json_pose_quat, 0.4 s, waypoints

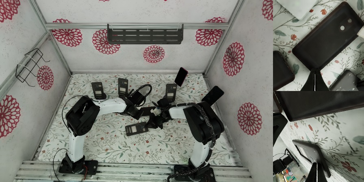R 254 -58 20, -10 71 -70, -16 -70 -69, 1. L 329 7 28, 29 -21 -93, -55 -83 1, 1. Camera -148 -35 867, 63 5 -78, 6 -100 -2
{"right": {"position": [0.254, -0.058, 0.020], "rotation": [0.380, -0.920, 0.055, 0.080], "gripper": 0.001}, "left": {"position": [0.329, 0.007, 0.028], "rotation": [0.059, 0.941, -0.283, 0.174], "gripper": 0.001}}

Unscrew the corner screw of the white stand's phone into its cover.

{"right": {"position": [0.253, -0.062, 0.017], "rotation": [0.369, -0.925, 0.059, 0.077]}, "left": {"position": [0.332, 0.004, 0.029], "rotation": [0.064, 0.941, -0.281, 0.180], "gripper": 0.000}}
